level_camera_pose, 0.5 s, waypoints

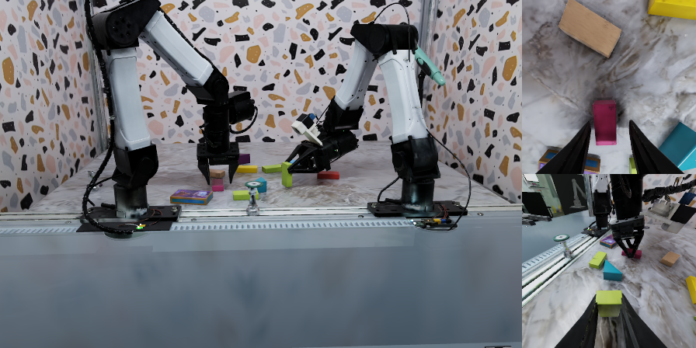R 72 294 1065, -86 29 -42, -44 0 90, 28. L -107 321 1056, -1 96 27, 99 -2 11, 50. Camera 347, 0 28 96, 100 0 0
R518574516414529458456500590028 L473580514499596527599498511050

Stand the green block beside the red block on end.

R518574516415529457455501589000 L472582513497597526599500511050
